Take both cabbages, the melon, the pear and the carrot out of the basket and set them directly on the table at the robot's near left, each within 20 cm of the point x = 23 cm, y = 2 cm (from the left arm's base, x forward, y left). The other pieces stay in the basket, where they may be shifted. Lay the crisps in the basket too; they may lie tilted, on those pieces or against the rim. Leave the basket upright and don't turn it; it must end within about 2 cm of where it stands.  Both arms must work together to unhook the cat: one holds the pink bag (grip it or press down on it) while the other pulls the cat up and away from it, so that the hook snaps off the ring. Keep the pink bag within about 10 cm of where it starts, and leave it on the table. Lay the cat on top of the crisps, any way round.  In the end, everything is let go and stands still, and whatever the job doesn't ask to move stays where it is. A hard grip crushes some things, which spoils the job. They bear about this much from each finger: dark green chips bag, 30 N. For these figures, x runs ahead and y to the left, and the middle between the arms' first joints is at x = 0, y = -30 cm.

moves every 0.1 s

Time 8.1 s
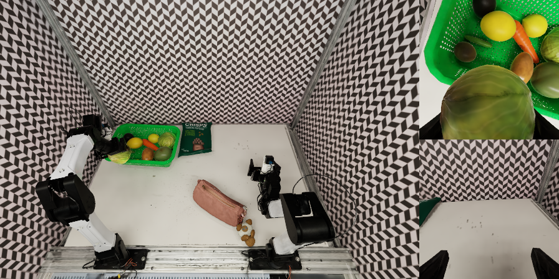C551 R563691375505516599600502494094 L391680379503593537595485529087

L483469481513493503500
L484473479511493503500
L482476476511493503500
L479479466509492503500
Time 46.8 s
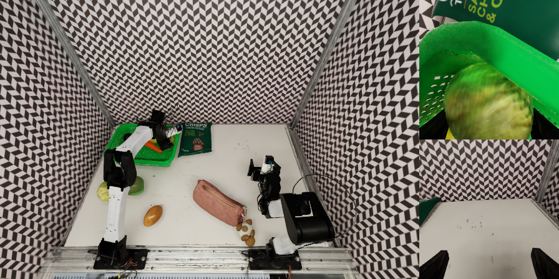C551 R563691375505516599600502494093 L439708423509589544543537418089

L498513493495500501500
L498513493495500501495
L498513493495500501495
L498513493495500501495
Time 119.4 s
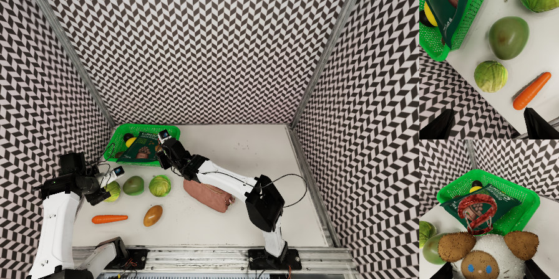C551 R451664372444548568580508560057 L394673336486588545550545426083

R457505522506499502500 L499496503502501502500
R467507515504499501500
R468513514503500500500
R467516515503500500500
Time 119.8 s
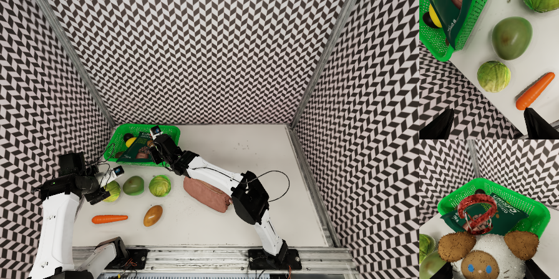C551 R441664379442543569579508561057 L393673337485588546549547426083

R463517517
R464530517
R466538516499499496500
R472538512499499495500
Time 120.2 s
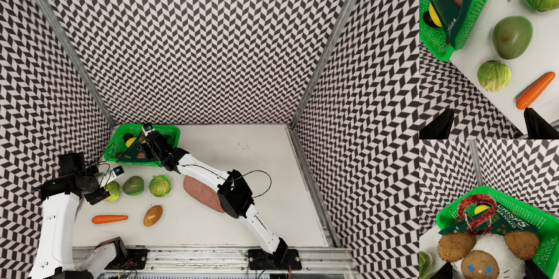C551 R430667386441540570579508561057 L393673337485588546549547427083

R477538509498500495500
R482537506497500495500
R484533505498500496500
R486533504498500496500
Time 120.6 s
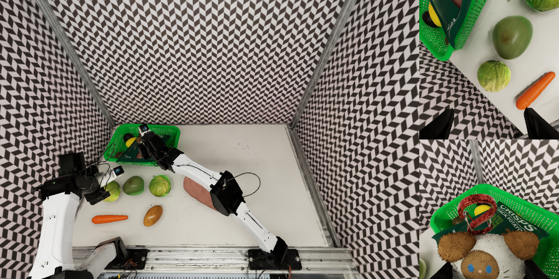C551 R425672390441541570579508561057 L393673337485588546549547426083

R489532502497500496500
R491530501498500496500
R493530500498500496500
R493529500498500496500
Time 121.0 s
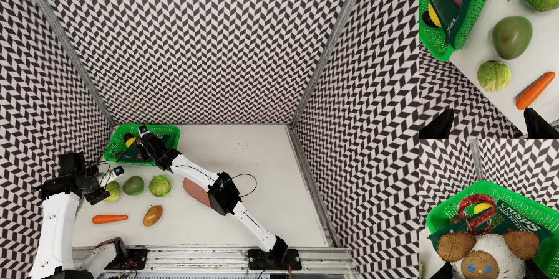C551 R424676391442542570579507561057 L393673337485588546549547426083

R492528501498500497500
R492529501498500497500
R494529500498500497500
R496526499498500497500
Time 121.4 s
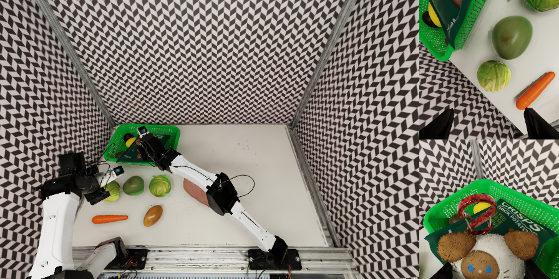C551 R423678392442542569579507561057 L393673337485588546549547426083

R496523498499500497500
R496522498
R496522498
R496522498
R496521499
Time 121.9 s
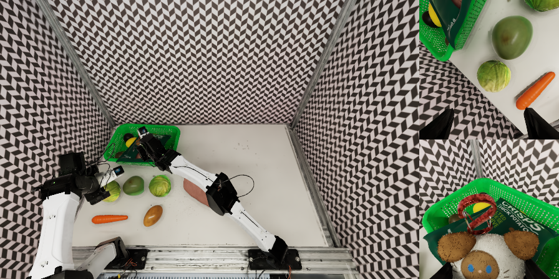C551 R422680392442543569579507561057 L393673337485588546549547426083

R497519498
R498513498
R498504498
R498497498
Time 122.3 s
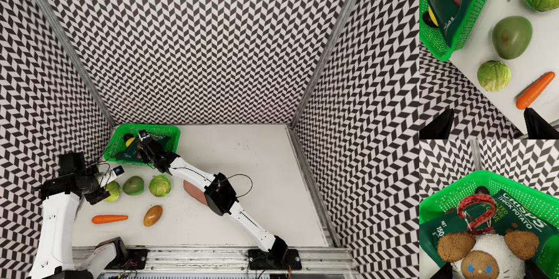C551 R422684391443545569579506561057 L393673337485588546549547426083

R499497499
R500497500
R500497501
R501498501
R501498501
R501498501
R501498501
R501498501
R501498501
R501498500
R501498500
R501498500
R500498500
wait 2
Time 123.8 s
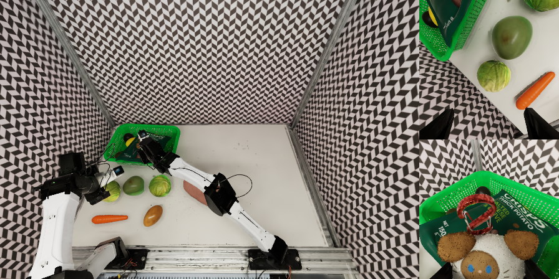C551 R422684391443545569579506561057 L393673337485588546549547426083

R500499500500500500537
R500498500500500500537
R500498500500500500523
hold
